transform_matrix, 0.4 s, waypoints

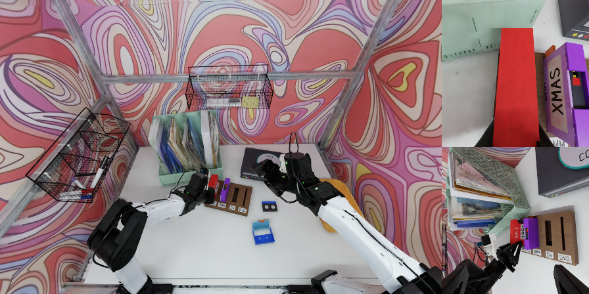R 339 -124 254, 64 53 -56, -19 -59 -78, 86. L 378 84 65, 59 -31 -75, -23 -95 21, 29. Camera -89 3 843, 70 3 -71, 1 -100 -3
right matrix: 0.741 -0.195 0.643 0.339 -0.612 -0.589 0.527 -0.124 0.276 -0.784 -0.556 0.254; gripper: 0.086
left matrix: 0.773 -0.232 0.590 0.378 -0.048 -0.950 -0.310 0.084 0.632 0.211 -0.745 0.065; gripper: 0.029

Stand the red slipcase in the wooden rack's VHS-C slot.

right matrix: 0.742 -0.195 0.642 0.339 -0.612 -0.588 0.529 -0.124 0.275 -0.785 -0.555 0.254; gripper: 0.087
left matrix: 0.726 -0.253 0.639 0.376 -0.161 -0.966 -0.200 0.079 0.669 0.043 -0.742 0.053; gripper: 0.000
